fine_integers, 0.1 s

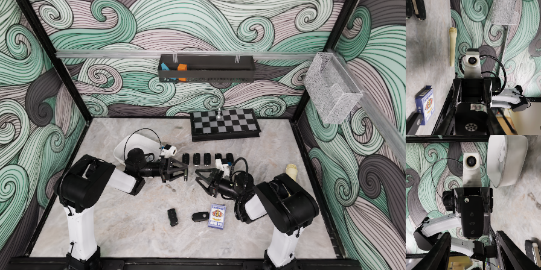R 295 -46 151, 42 91 -2, -2 -1 -100, 51. L 323 7 151, 0 -100 0, 1 0 100, 33. Camera -127 -63 887, 65 0 -76, 1 -100 0
29480,-4647,15059,-15559,3548,-3243,5087,32276,677,15101,15721,117,-104,3274

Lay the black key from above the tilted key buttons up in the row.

29324,-2210,15246,-15631,3614,-3342,5196,32276,677,15101,15721,117,-104,0
